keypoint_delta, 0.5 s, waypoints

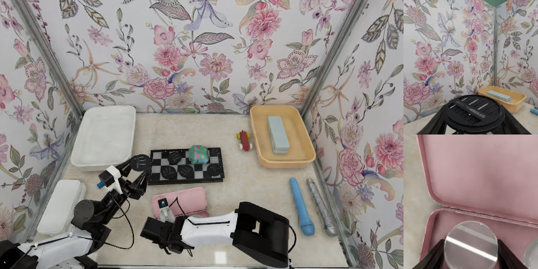R -101 881 289, -19 87 45, 92 0 38, 62. L -179 621 395, 57 -37 73, 79 0 -62, 60. Camera 898, 1 77 64, 100 -1 0

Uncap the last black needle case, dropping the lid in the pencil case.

R501501500515500505490499494 L500500500491499507507499494
